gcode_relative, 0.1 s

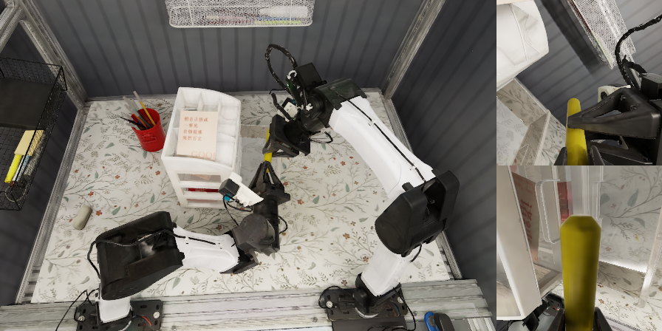R 328 -81 232, 7 54 -84, -15 -83 -54, 18. L 280 -63 232, 99 -5 10, -11 -57 81, 18. Camera -94 -2 851, 53 -3 -85, -5 -100 0

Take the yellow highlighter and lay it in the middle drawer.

T1 G91 G1 X0.0 Y0.0 Z0.0 A0.0 B0.0 C0.0 S0.0
T2 G91 G1 X0.4 Y1.5 Z0.6 A-0.7 B0.0 C0.5 S0.0
